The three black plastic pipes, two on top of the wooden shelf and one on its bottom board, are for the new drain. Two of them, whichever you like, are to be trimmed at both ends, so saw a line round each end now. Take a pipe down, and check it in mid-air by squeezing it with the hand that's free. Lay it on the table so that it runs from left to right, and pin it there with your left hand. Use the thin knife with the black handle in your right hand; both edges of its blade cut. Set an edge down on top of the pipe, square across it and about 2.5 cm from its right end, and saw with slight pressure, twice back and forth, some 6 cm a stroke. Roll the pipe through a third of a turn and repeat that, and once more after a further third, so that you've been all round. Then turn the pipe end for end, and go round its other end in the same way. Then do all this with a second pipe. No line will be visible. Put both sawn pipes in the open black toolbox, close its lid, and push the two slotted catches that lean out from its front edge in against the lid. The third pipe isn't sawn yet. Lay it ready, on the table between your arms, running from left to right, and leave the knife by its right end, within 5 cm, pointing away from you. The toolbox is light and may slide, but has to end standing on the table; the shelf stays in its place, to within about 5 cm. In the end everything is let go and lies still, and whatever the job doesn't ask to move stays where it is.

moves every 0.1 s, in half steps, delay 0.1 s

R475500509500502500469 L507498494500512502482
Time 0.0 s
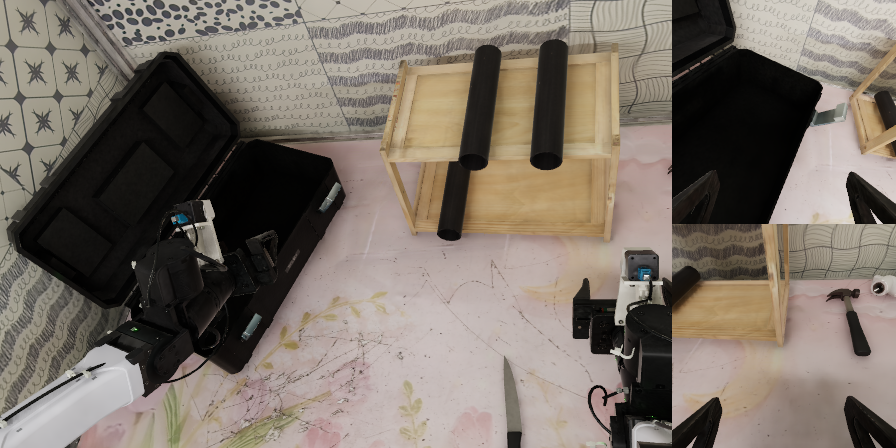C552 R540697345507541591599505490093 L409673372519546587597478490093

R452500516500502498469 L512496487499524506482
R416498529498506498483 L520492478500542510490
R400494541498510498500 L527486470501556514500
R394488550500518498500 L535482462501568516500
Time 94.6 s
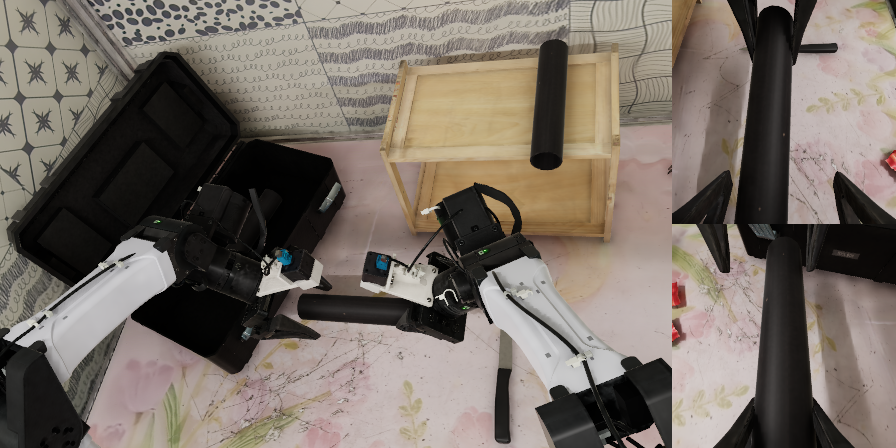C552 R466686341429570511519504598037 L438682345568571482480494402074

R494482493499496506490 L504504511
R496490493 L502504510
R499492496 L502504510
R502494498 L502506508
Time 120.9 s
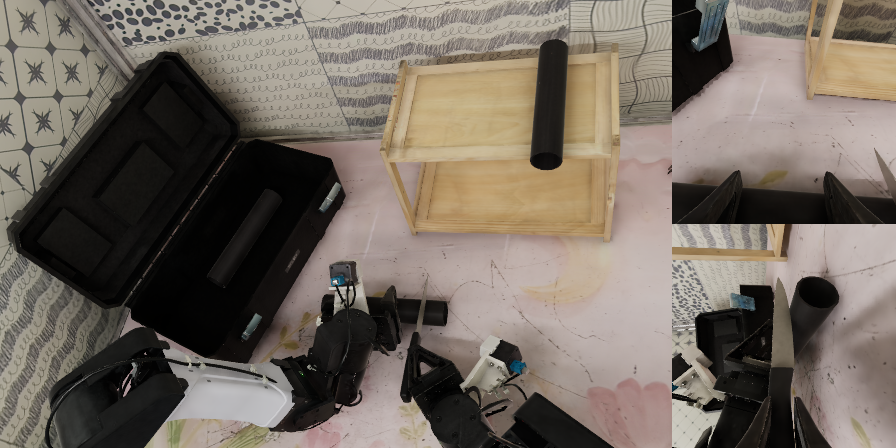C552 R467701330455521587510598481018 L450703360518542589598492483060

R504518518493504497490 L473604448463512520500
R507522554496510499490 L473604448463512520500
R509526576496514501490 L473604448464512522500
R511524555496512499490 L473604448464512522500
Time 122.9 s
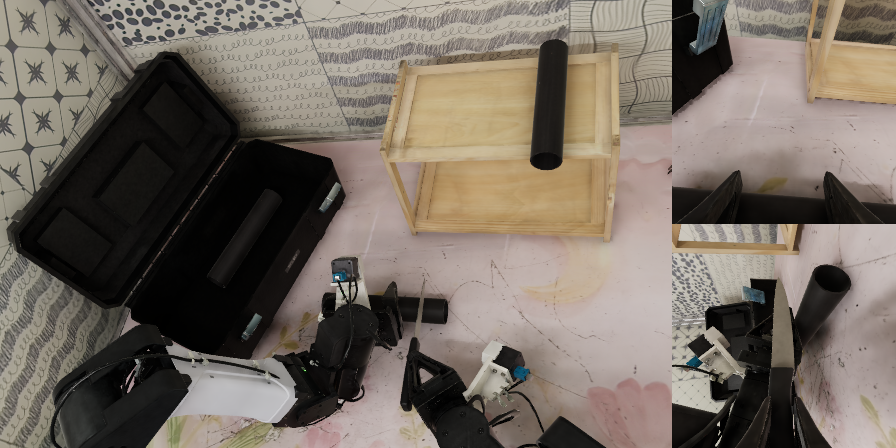C552 R467696327453518586509598484018 L451703363518542589598492484060

R507502515 L493604524471514518500
R505502515 L489606504469514519500
R501502516 L487606498469514519500
R498504513 L487606495469514519500
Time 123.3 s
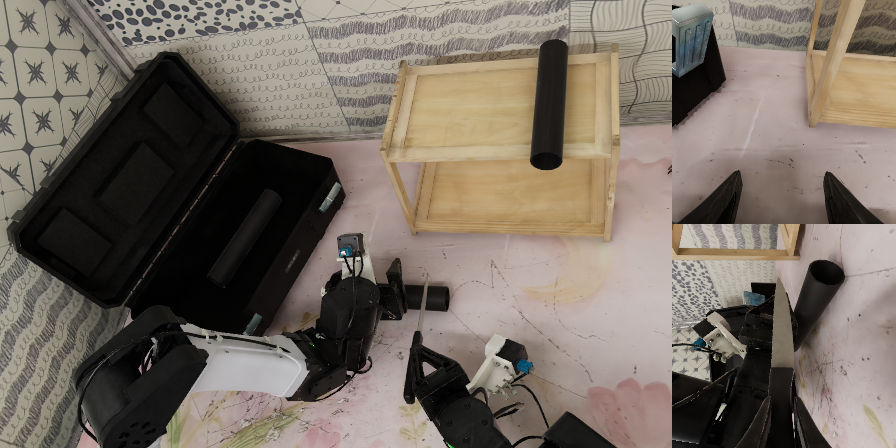C552 R468696329453518586508598484018 L453703373518540590598493483060

R500506512 L487606498471512516500
R500504510498500498490 L484606491469512517500
R500504508 L483608485469510517500
R500506510 L482608483468510515500
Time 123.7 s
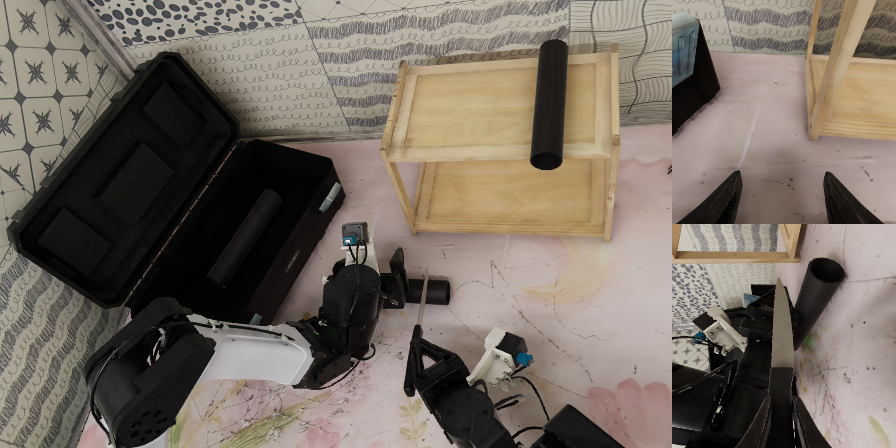C552 R468696331453518586508598483018 L454703377518539590598494482060

R502506512 L482608483468510515500
R502506512 L482608483468510515500
R501504506 L481606477468510515500
R500504508 L478606474468508515500
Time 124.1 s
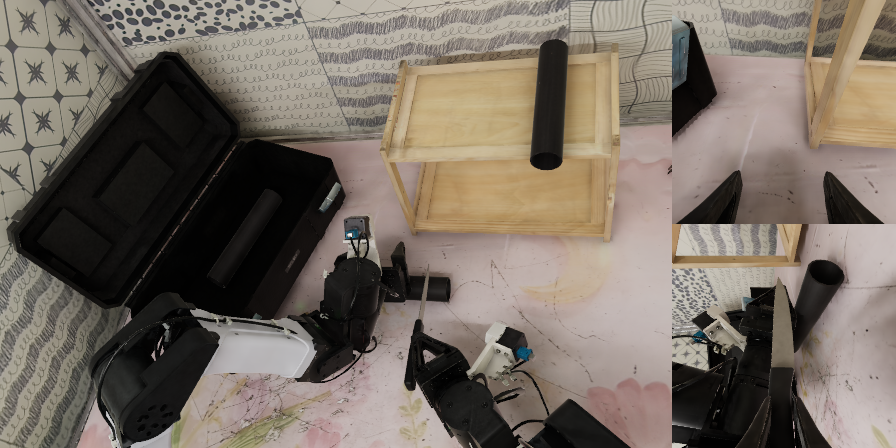C552 R469696334454519587507598483018 L454703380519539590598495482060

R500504512 L477606468468508515500
R500504510 L477606468468508515500
R499504504 L477606468468508515500
R498504498 L477606468468508515500
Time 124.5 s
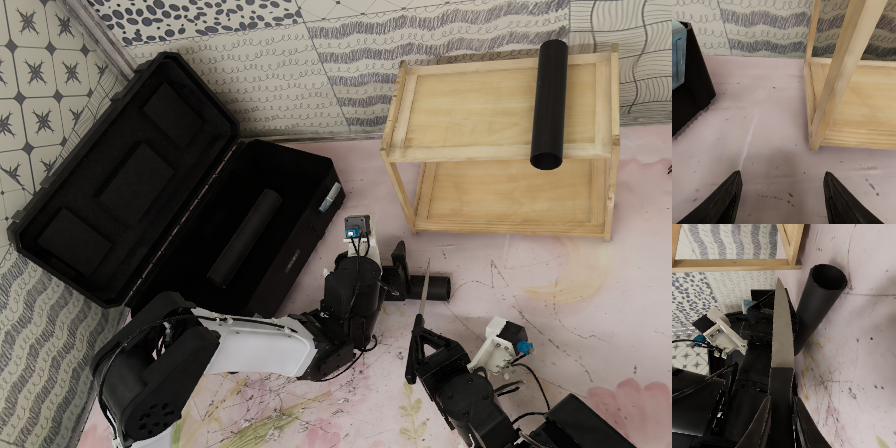C552 R469696335454519587507598483018 L454703380519539590598495481060

R497504496 L477606468468508515500
R498504498 L477606468468508515500
R498504498 L477606468468508515500
R498502498 L477606468468508515500
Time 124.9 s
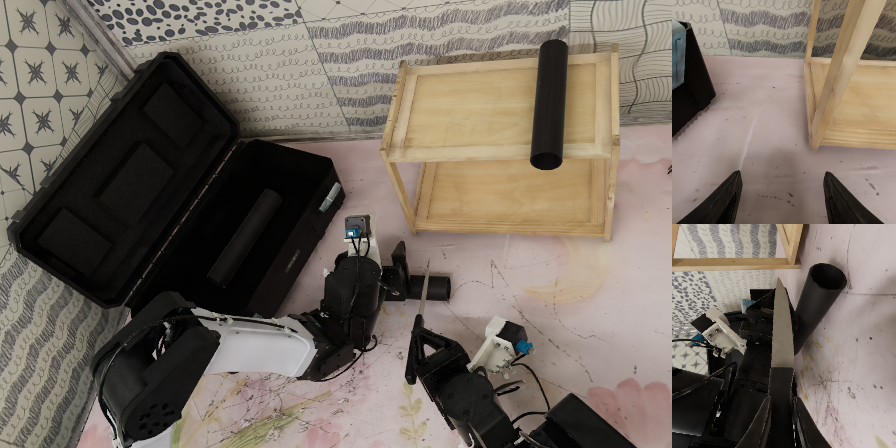C552 R469696335454519586508598482018 L455703380519539590598495481060

L477606468468508513500
L477606468468508513500
L477606468468508513500
L477606468468508513500
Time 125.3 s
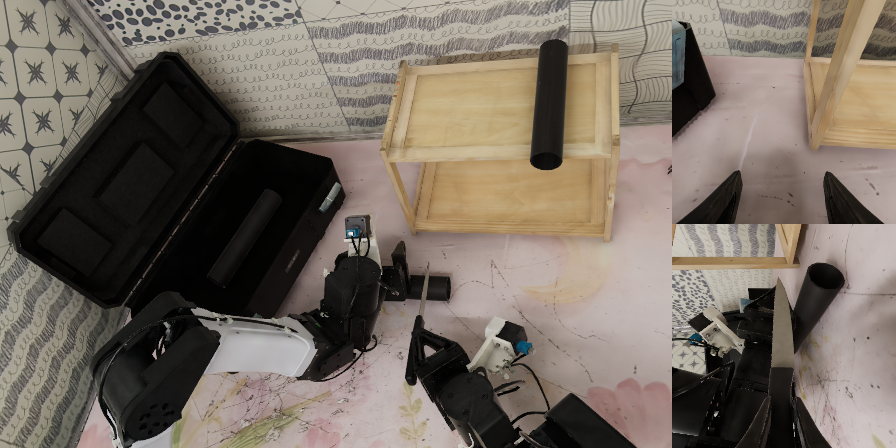C552 R469697335453520586509598482018 L455703380519539590598495481060

L477606468468508513500
R500514500498500498490 L477606468468508513500
R498528498493500495490 L477606468468508513500
R498538500491502494490 L477606468468508513500
R498538500491502494490 L477606468468508513500
R500526500495502497490 L477606468468508515500
R501524496495500497490 L477606468468506515500
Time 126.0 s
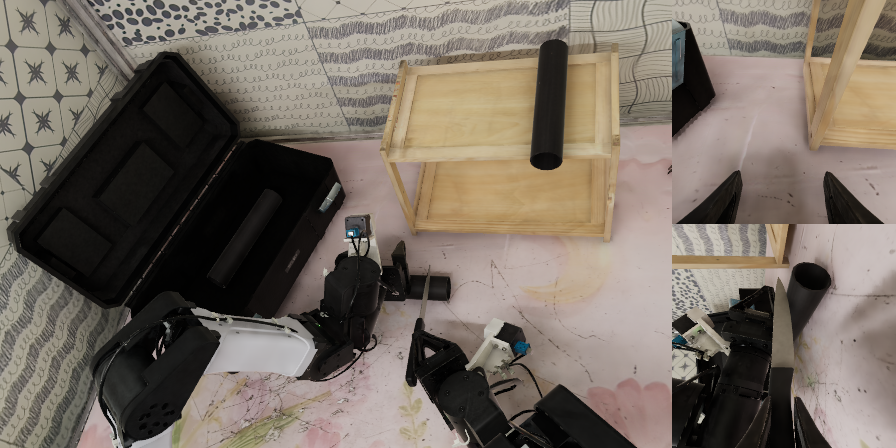C552 R469700336454523586511597480018 L455703380519539590598495481060

R506524517495504497490 L477606468468506515500
R506524542496508499490 L477606468468506513500
R510528569496514501490 L477606468468506513500
R519530582496516501490 L477606468468506513500
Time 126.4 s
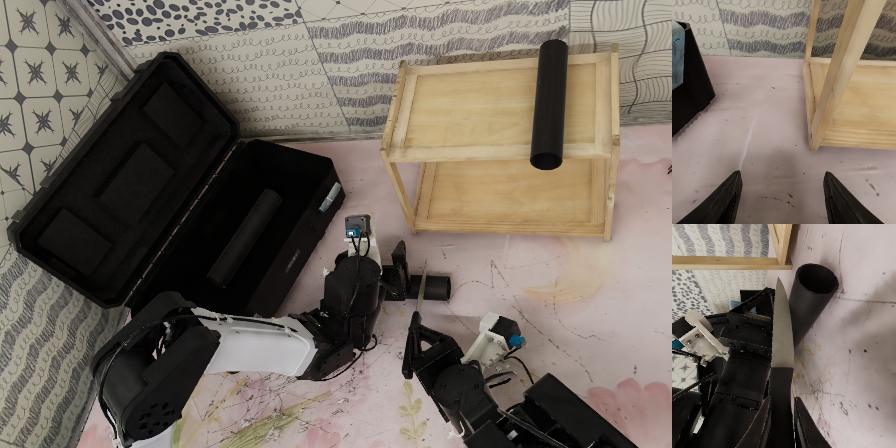C552 R468701342455521587510598481018 L455703380519539590598495481060

R520530567496514501490 L477606468468506515500
R520528549496512501490 L477606468468506515500
R508520498494502499490 L477606466468506513500
R500514459491496498490 L477606466468506513500
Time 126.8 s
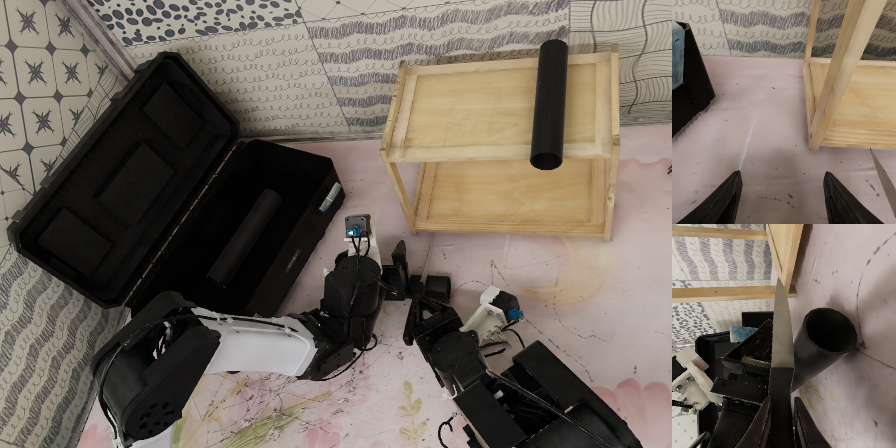C552 R469703352460520590508598482018 L455703380519539590598495481060

R497510423489492496490 L477606466468506515500
R496506401487488497490 L477606466468506515500
R493510407487488497490 L477606466468506513500
R499514425487490497490 L477606466468506513500
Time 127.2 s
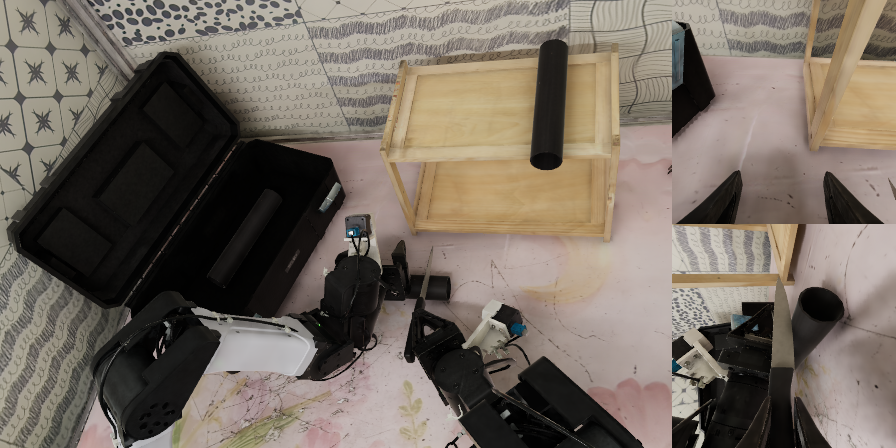C552 R469701343457521588510598482018 L455703380519539590598495481060

R504518479491500498490 L477606466468506513500
R508520521494506499490 L477606466468506515500
R512524557494512501490 L477606466468506513500
R514528579496514501490 L477606466468506513500
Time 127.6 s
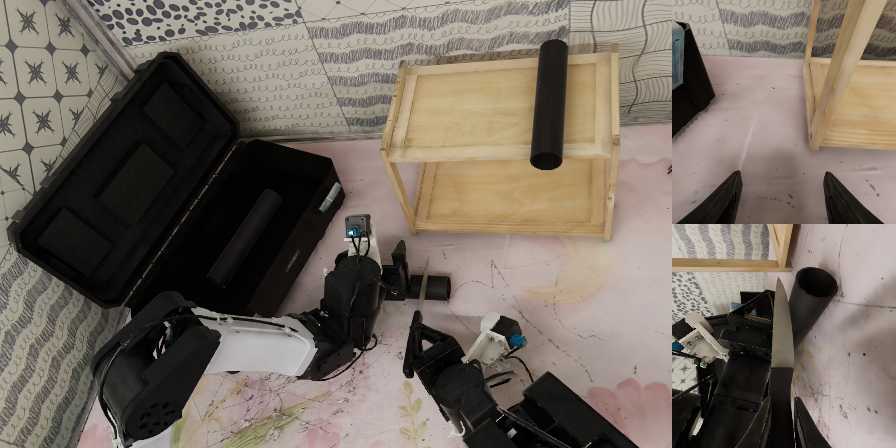C552 R468701341455521587511598481018 L455703380519539590598495481060

R520530569496514501490 L477606466468506515500
R518528549496512501490 L477606466468506513500
R508520498494502499490 L477606466468506513500
R500512459492496500490 L477606466468506513500
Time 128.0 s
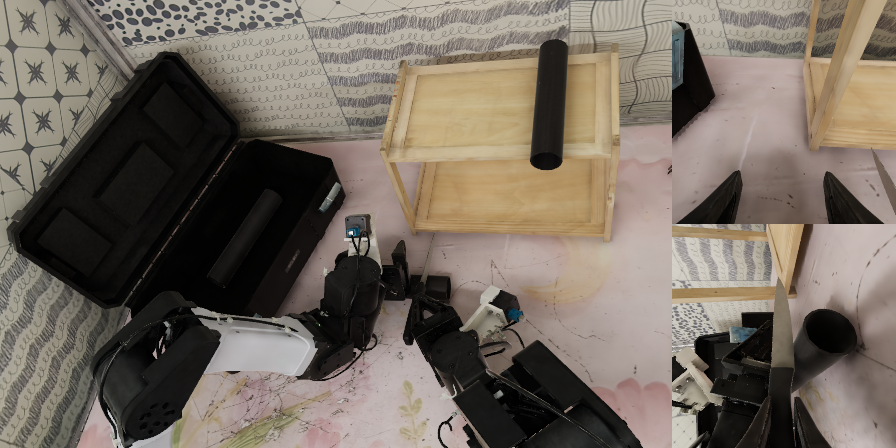C552 R469703352461520590509598482018 L455703380519539590598495481060

R497508423489490498490 L477606466468506515500
R496506401487488497490 L477606466468506515500
R493508407487488497490 L477606466468506513500
R497512425487490497490 L477606466468506513500
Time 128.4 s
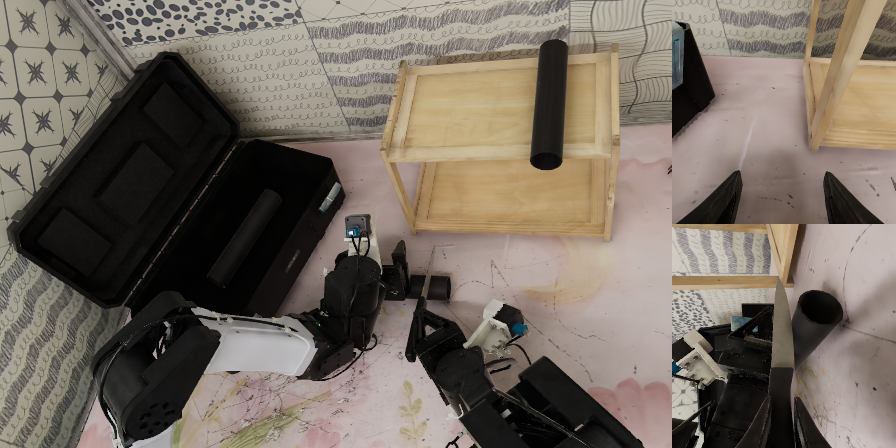C552 R469701343457521588510598482018 L455703380519539590598495481060

R503490453494496501490 L477606466468506513500
R508466468501498506490 L477606466468506515500
R527460470502500508490 L480592471474506513500
R547458472504500507490 L482576479478506511500
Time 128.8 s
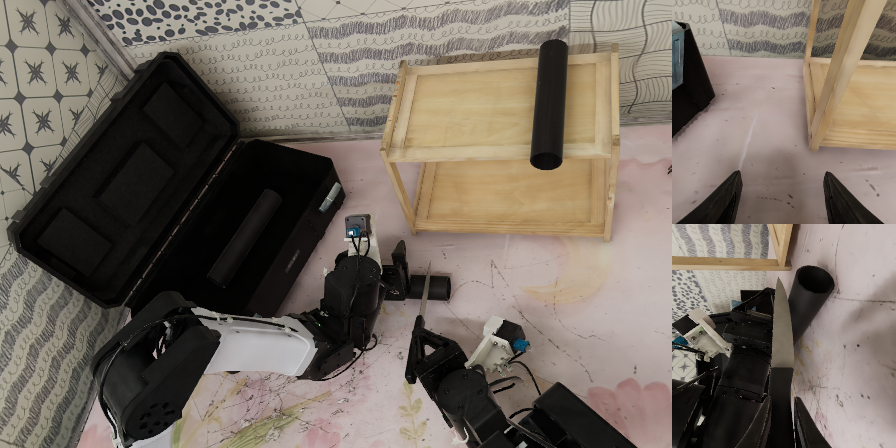C552 R469699336454522586511598481018 L455703380519539590598495481060

R579468466 L487552488486506509500
R603476463 L491528498495506507500
R616484458 L493504504499506506500
R611490455498494500490 L495478507503504504500
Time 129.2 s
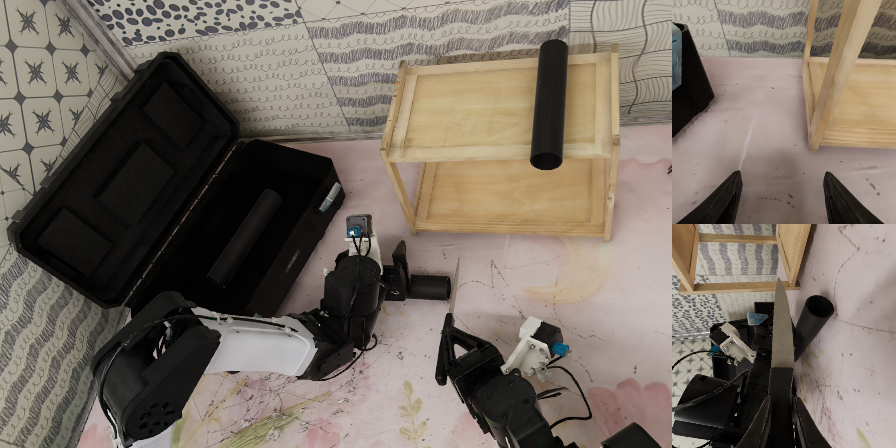C552 R486692332457519588507598482018 L455703380520539590598497480060

R589498457498490500490 L495454505501506504500
R565506458496486499490 L497428505499508504500
R525510464496484499490 L499418494491524518508
R498510472496484501490 L505412487487538525508
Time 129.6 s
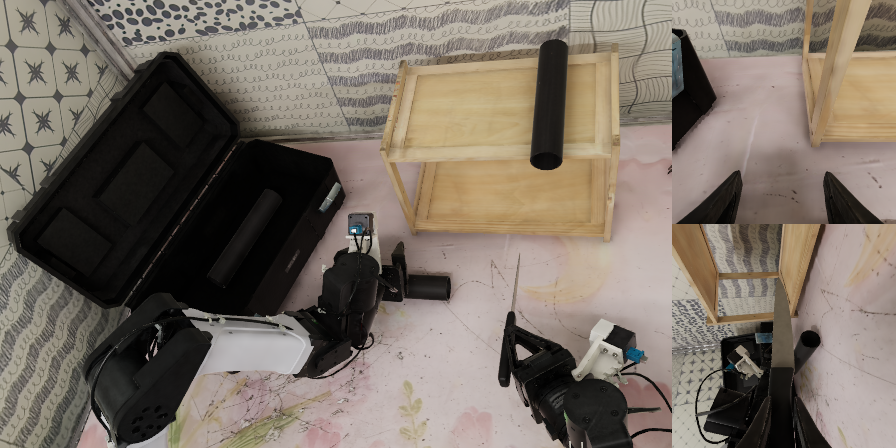C552 R501691329459519589506598482018 L454701380520542589597502477062

R485508478498488500490 L506432470476556544500
R488506482498492500490 L507462456465572560500
R495506485 L509484443457582572500
R495506487 L505496434452588577500
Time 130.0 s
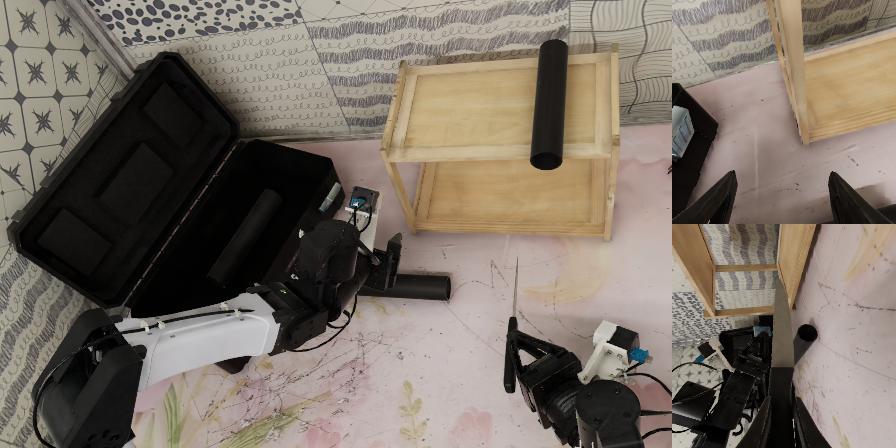C552 R500692328455519587507598482018 L456689378530555578587518454068

R498502490 L501500424451590579500
R499498496 L493504418449590580500
L492528420449590580500
L490560420445588583500
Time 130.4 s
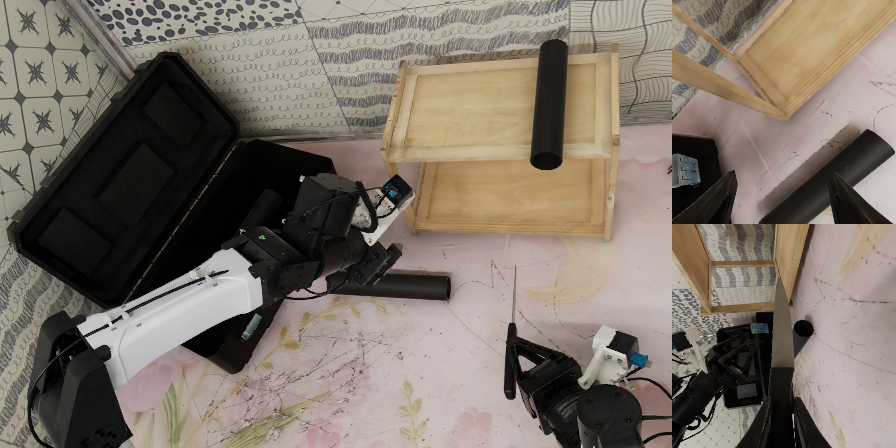C552 R500692326454520586507598481018 L460682373532577555552534422068

L488594423447584580500
L490600429450580575500
L492596438457570562500
L494586452463558548500
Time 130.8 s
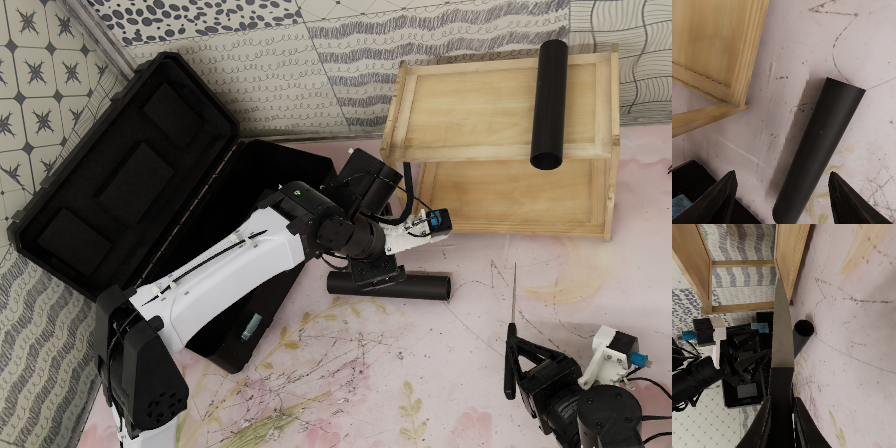C552 R500692326454520586507598481018 L463693368514595528506528404068

L489574467473538530500
L490566482481522516500
L491554487487512507500
L496550493490506502500
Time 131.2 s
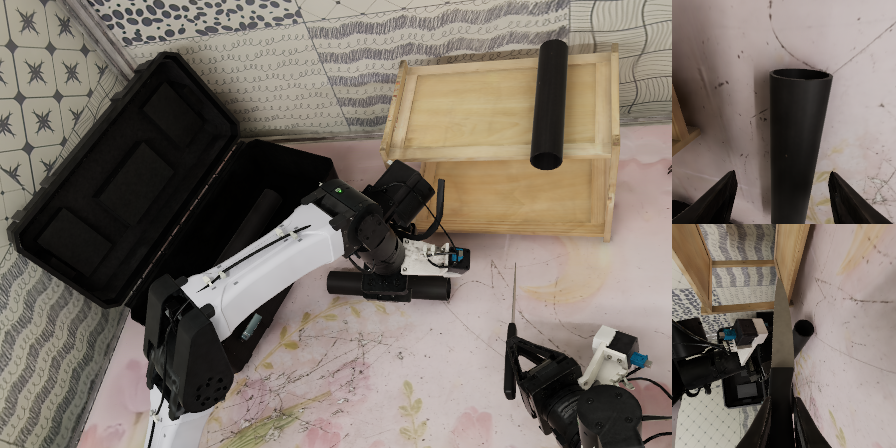C552 R500692326454520586507598481018 L463704365501599517483517403068

L496548493490502500500
L497544495492500500500
L497534495492498500500
L498526492491498498500
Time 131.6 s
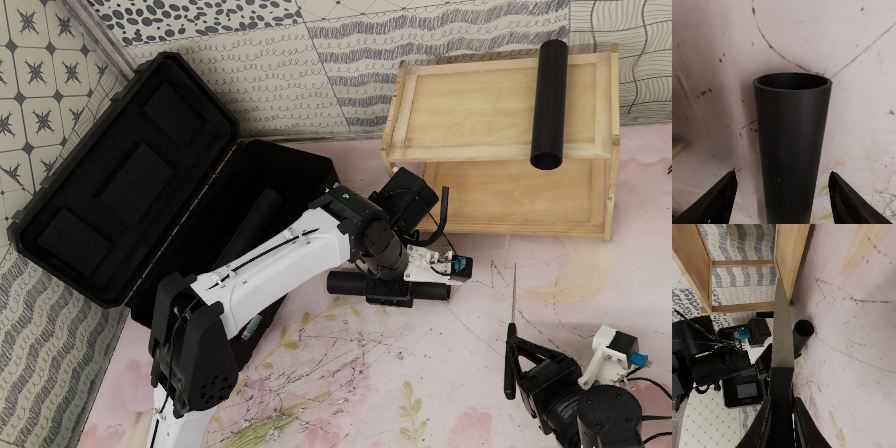C552 R500692326454520586507598481018 L463708365501599516481516403068

L496520493491498498500
L496518493491498498500
L496518491492498500500
L496520489492500500500
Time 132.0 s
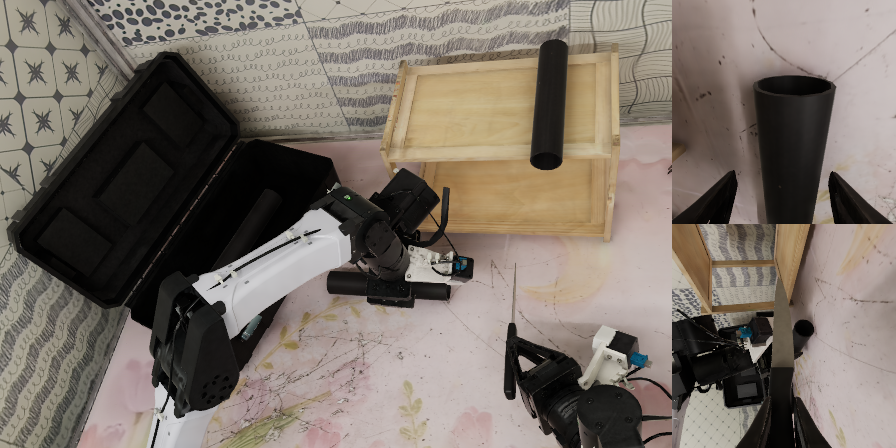C552 R500692326454520586507598481018 L464709366501599516481516403068

L496518491492500500500
L496514493494500499500
L497506496
hold
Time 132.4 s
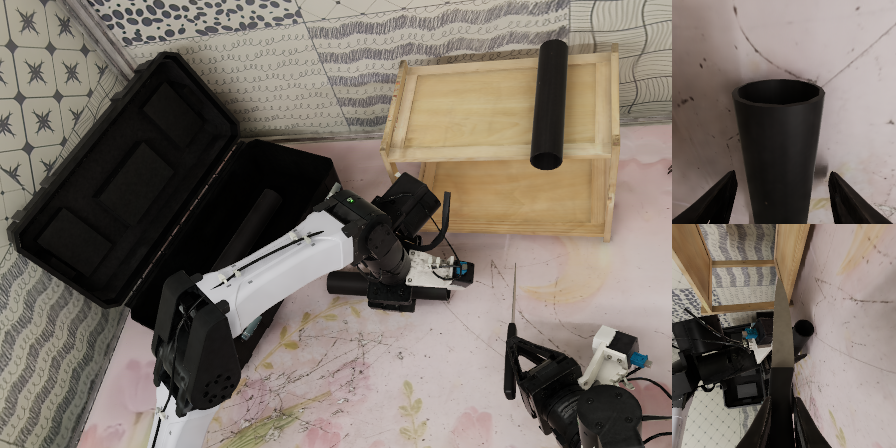C552 R500692326454520586507598481018 L463711364501599513481513403068

hold
L500494502
L502494502
L500494502
L500494502
L500494502
L500494502
L500494502
L500496502
L500496502
L500496502
L500496502
L500496502
L500496502
L500496502
L500496502500500500460
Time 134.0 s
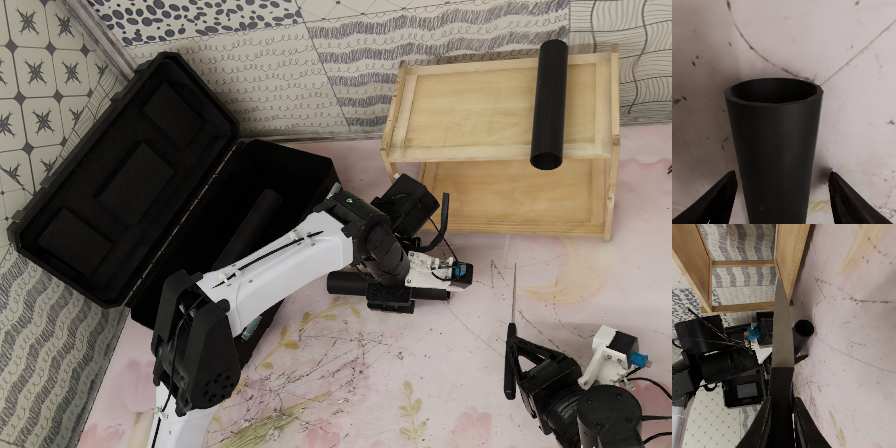C552 R500692326454520586507598481018 L463712364501599512481512403068

L500496502500500500460
L500496502500500500460
L502496500500500500463
L502496500500500500463
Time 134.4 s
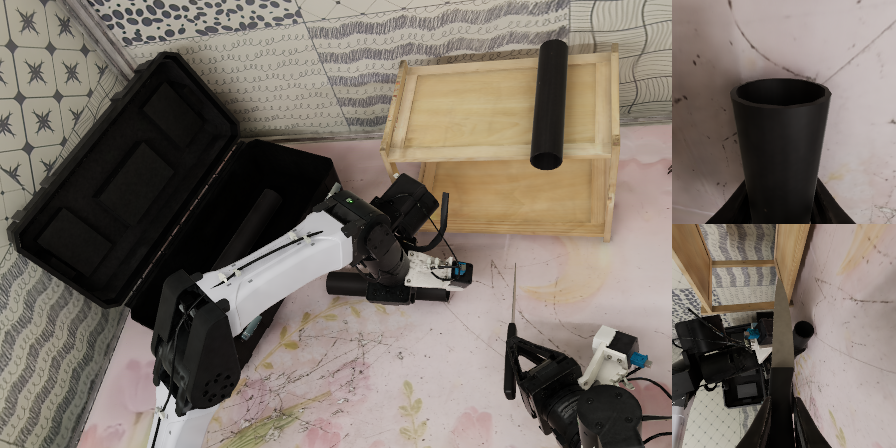C552 R500692326454520586507598481018 L463712364501599512481512403038

L502496500500500500463
L500482498500496500490
L499468496500492498490
L497456484497468496490
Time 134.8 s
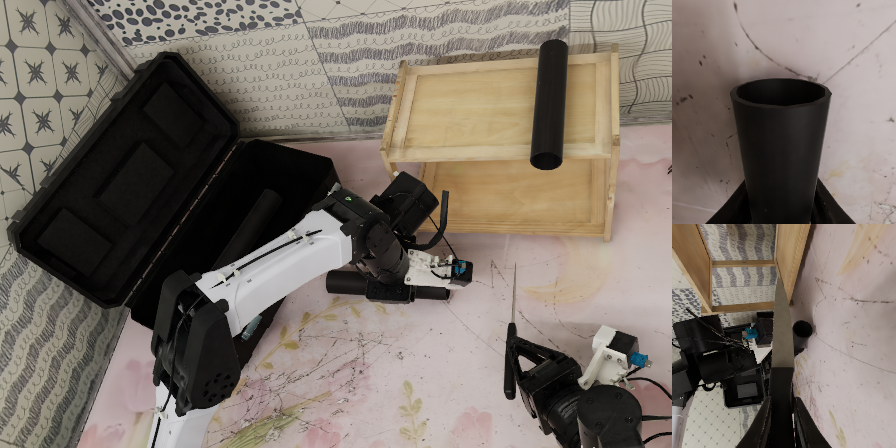C552 R500692326454520586507598481018 L463710365501599513481513403038

L494448473494444493490
L490450459494410489490
L488448451493386485490
L488456449492370483490
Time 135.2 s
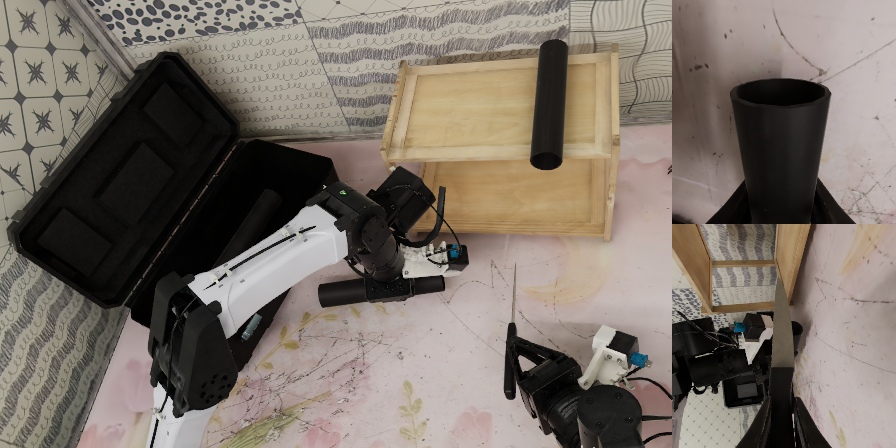C552 R500692326454520586507598481018 L461706363500599511508511401038

L481472447491362484490
L474490452489356484490
L471498459489354486490
L473496467491352486490
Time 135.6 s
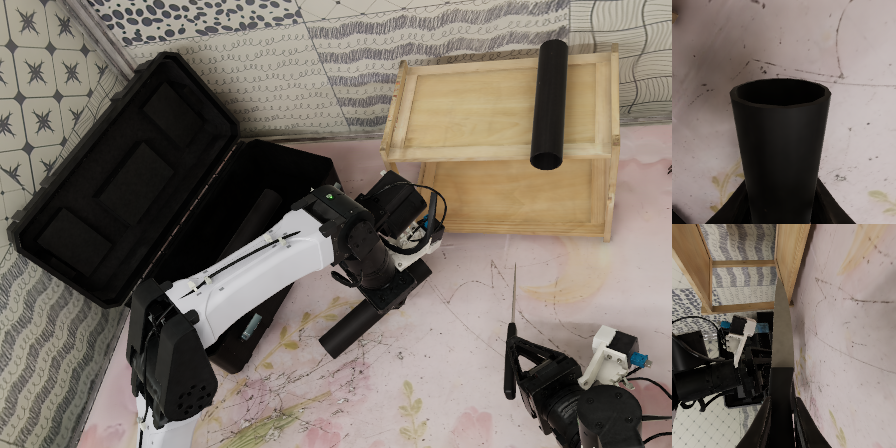C552 R500692326454520586507598481018 L457702357501600508567505426038

L473492477493352487490
L472490481496352489490
L469490486496352489490
L464496485494350491490
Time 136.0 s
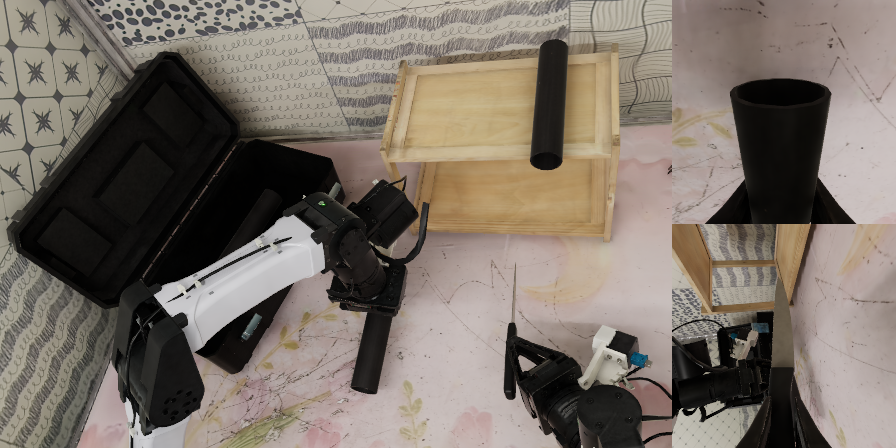C552 R500692326454520586507598481018 L453702352501600504599499484038

L464500483494350493490
L469508480495350495490
L472516475495352497490
L476522474495360497490
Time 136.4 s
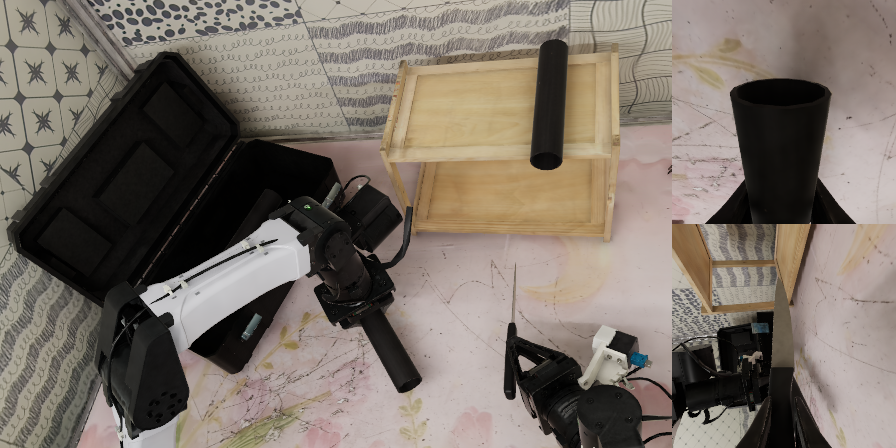C552 R500692326454520586507598481018 L448703349501600502585498552038

L479526476495370497490
L484526481498398498490
L489528488500426498490
L493524493502454498490
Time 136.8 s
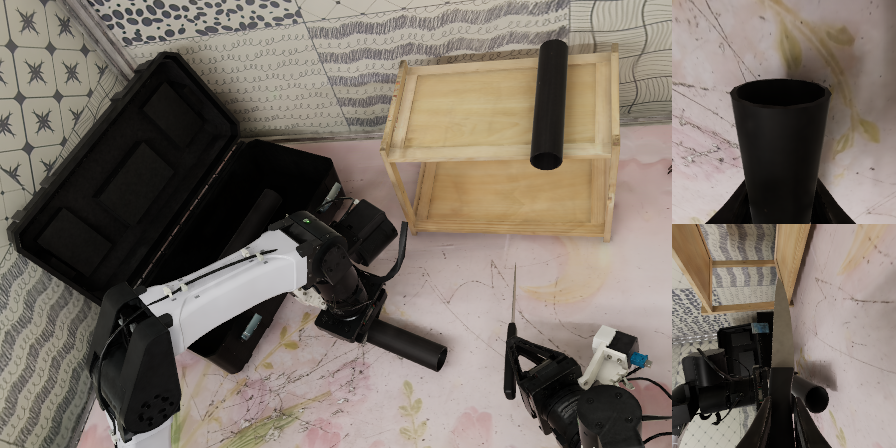C552 R500692326454520586507598481018 L445708345500600500544500590038

L495522495502472500490
L495512497502484500490
L493506495500490500490
L490504492498494502490
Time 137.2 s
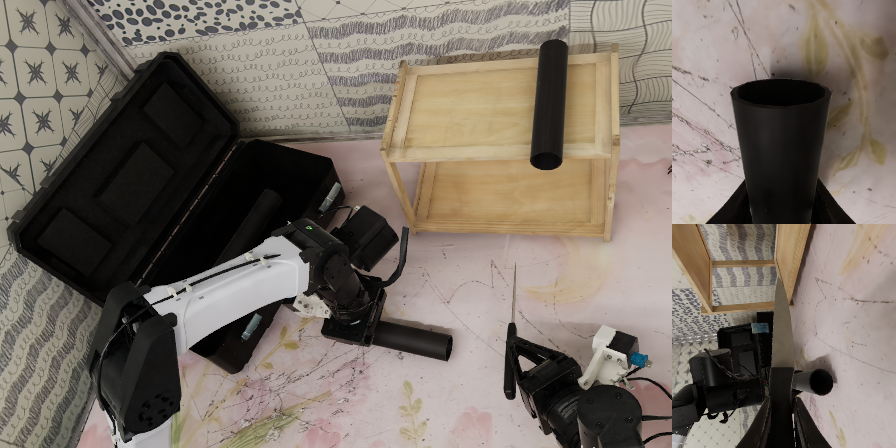C552 R500692326454520586507598481018 L446711346502600501531498595038

L488504490
L488504490498496502529
L488504490498496502529
L490494492498496502526
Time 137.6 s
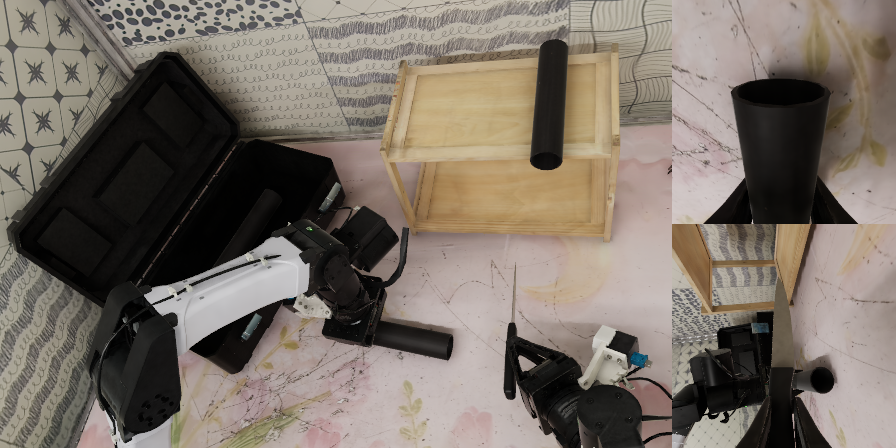C552 R500692326454520586507598481018 L446711345502600501530498595052

L493484497
L496454499500500502500
L495426497
L497402496510514510495
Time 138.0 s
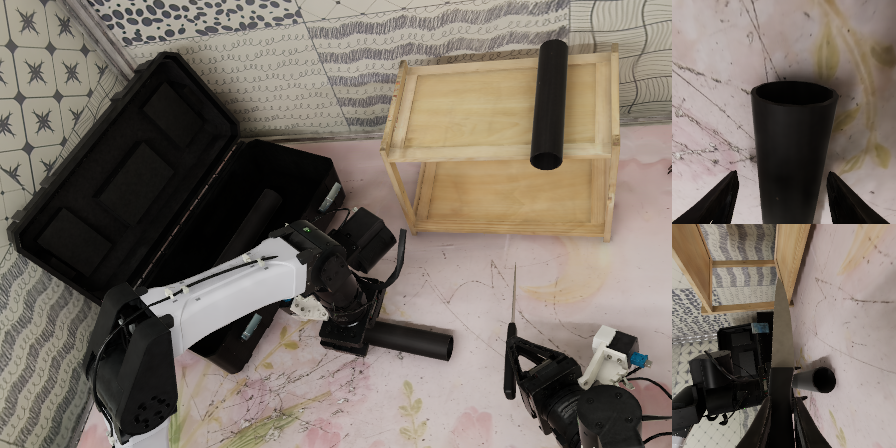C552 R500692326454520586507598481018 L445709345501600501529499596065

L494392491518528517495
R498500498 L484414483530550535500
L480438473540570547500
R484498493 L477456476548584558500
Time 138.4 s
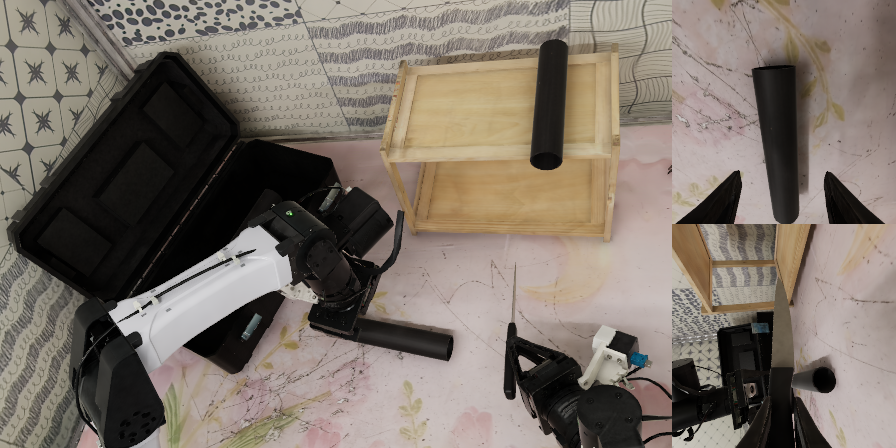C552 R500692326454520586507598481018 L446694344498599511541490591061

R471496486 L472462485555590562500
R443494473500504502490 L475462497562592563500
R430496465499508504490 L481458506566592562500
R420498459497514505490 L493460516572594553500
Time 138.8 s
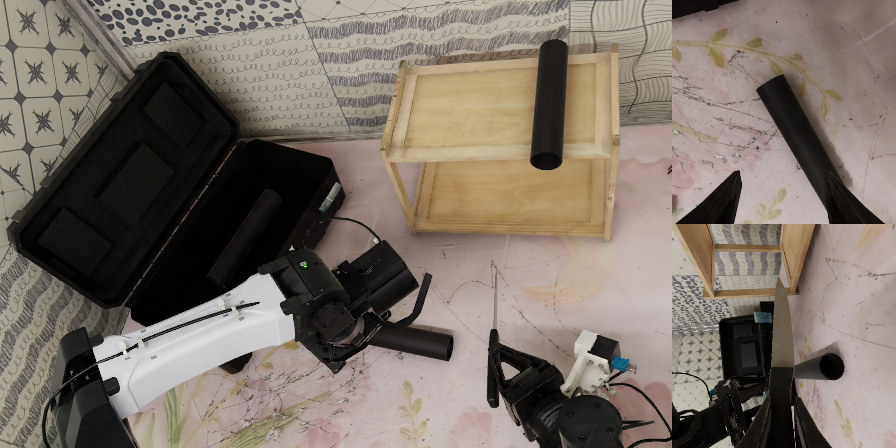C552 R489690321449518584508598484018 L443689337483589542582489556061

R427494464497520505490 L506464521576594544500
R435496472497526505490 L520476529581594528500
R443500481497530505490 L540482535585596515500
R450512496499530504490 L555490540580588504500
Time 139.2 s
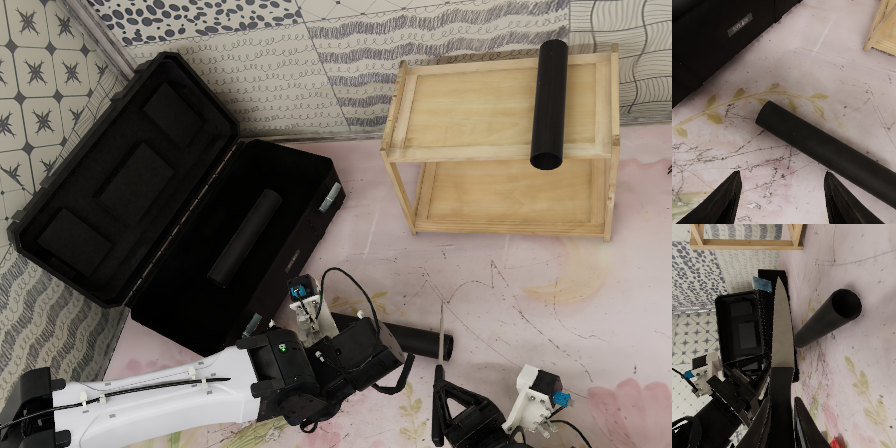C552 R473690312448518583508598484018 L438691336497570571600497508061

R456518505501526504490 L569490539575580495500
R470518512501524506490 L566490535563562489500
R477508515504520509490 L557492529553546487500
R487496515506516511490 L550478525538530486500
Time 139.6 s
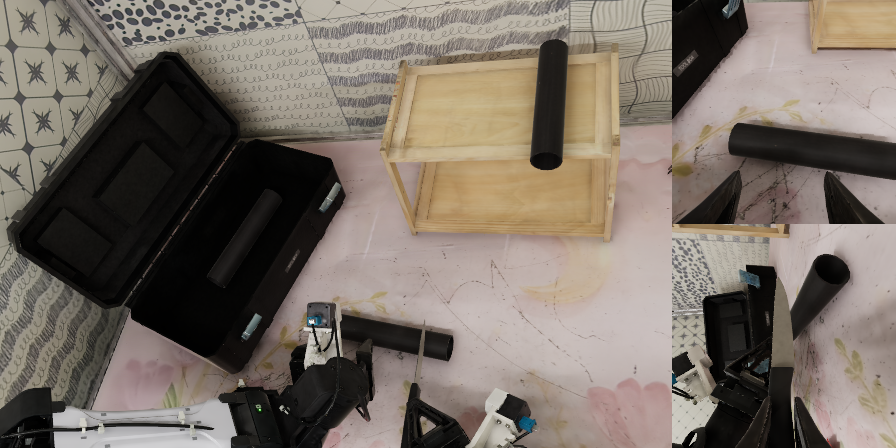C552 R466695311453521586510598482018 L442697338518555581598501478061

R497492513504512509490 L547466521528518486500
R500490510504508507490 L538466517518510486500
R500492508501506506490 L524478509513506491500
R499496506 L516490507507504496500
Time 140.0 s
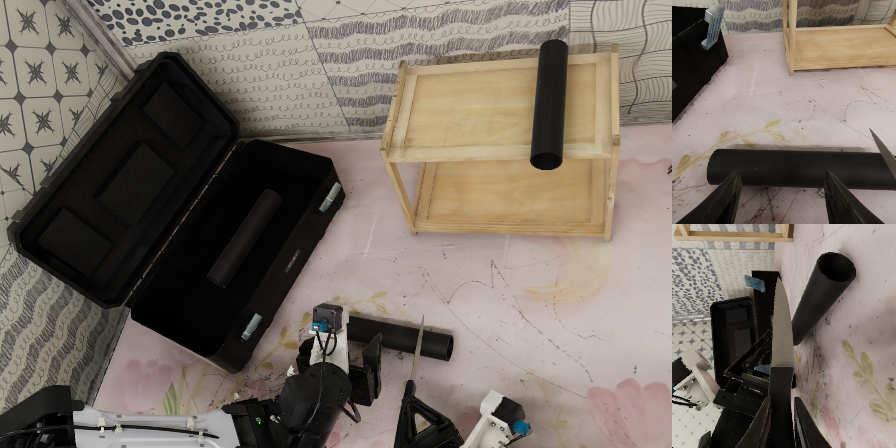C552 R465695312456517588506599484018 L446694340529544585595498469061

R499500506 L511496506505502497500
R499502504 L507500503
R498504502 L505500503
R500508500
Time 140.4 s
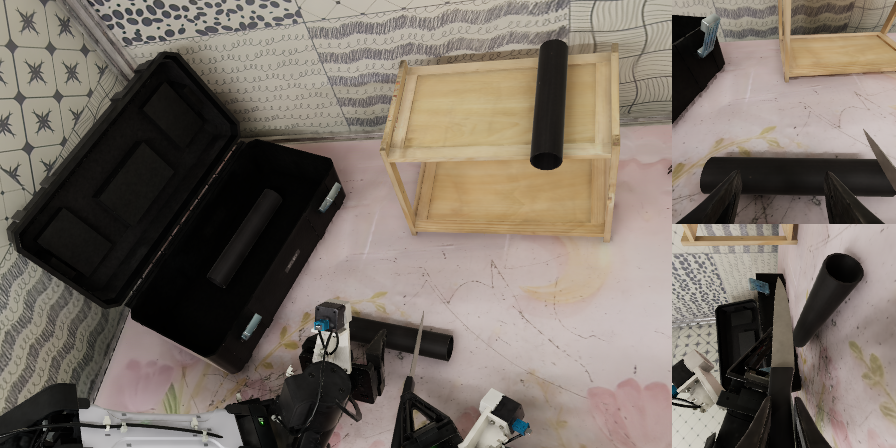C552 R465694312457516589503599484018 L448694340530542586595498468061

R500508498
R500506498
hold
hold
